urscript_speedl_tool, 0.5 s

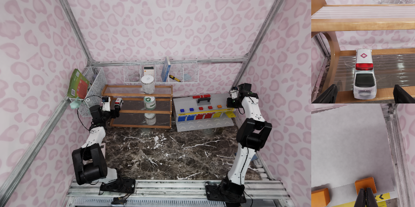R 513 746 633, 6 86 51, 99 2 -14, 0. L -330 673 588, 15 32 94, 99 -3 -15, 75. Camera 898, -4 74 67, 100 5 0

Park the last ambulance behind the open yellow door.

speedl(in_tool([0.028, 0.003, -0.045, -0.02, 0.01, 0.00]), a=5) # right
rq_move(255) # right
speedl(in_tool([-0.029, 0.000, 0.068, 0.03, 0.00, -0.01]), a=5) # left
rq_move(45) # left
